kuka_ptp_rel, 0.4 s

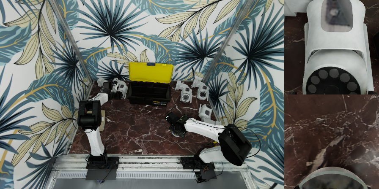R joints 39 81 40 -44 20 73, 209 -209 33, 26 -21 -94, -58 -82 2, 62. L joints 0 114 76 -11 14 6, 510 267 71, 62 -24 -75, -23 -97 12, 73. Camera -125 58 884, 62 0 -79, 0 -100 0

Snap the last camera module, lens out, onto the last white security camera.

R: PTP_REL {A1 0.25, A2 -1.95, A3 5.26, A4 -6.80, A5 0.08, A6 0.24}
R: GRIP(50.5)
L: PTP_REL {A1 -0.52, A2 -0.26, A3 3.31, A4 -4.61, A5 -0.08, A6 0.43}
L: GRIP(71.9)
